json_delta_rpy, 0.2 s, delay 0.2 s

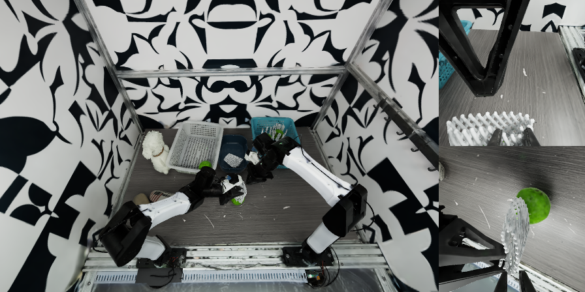R 247 -64 204, -8 43 -90, 20 -88 -44, 12. L 221 -26 167, 12 -93 -35, -99 -13 1, 17. Camera -127 63 907, 63 0 -78, -1 -100 0

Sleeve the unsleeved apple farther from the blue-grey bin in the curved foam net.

{"right": {"position": {"x": -0.2, "y": 2.3, "z": -5.7}, "rotation": {"roll": -0.3, "pitch": 0.0, "yaw": 0.2}}, "left": {"grip": 0.12}}
